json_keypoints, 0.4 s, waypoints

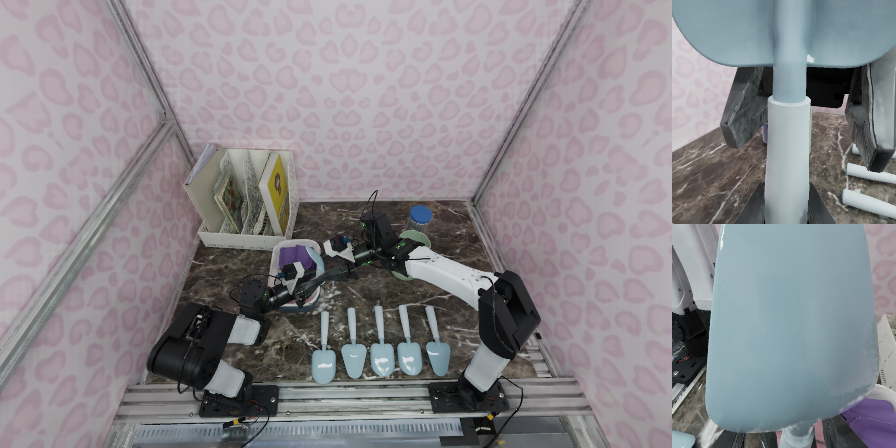R 266 89 243, -20 94 -27, 97 23 8, 44. L 275 93 189, 43 -90 8, -90 -43 -4, 24. Camera -119 60 894, 64 -2 -77, -2 -100 1
{"right": {"points": [289.8, -24.4, 275.5, 235.0, 81.3, 240.3, 297.0, 95.9, 245.5]}, "left": {"points": [223.3, 200.9, 179.6, 255.1, 83.5, 188.6, 294.4, 102.4, 190.2]}}

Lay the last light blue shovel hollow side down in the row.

{"right": {"points": [294.7, -22.1, 265.7, 263.4, 88.8, 230.8, 282.9, 93.0, 232.2]}, "left": {"points": [223.3, 200.9, 179.9, 265.4, 88.4, 189.4, 283.9, 97.3, 190.2]}}
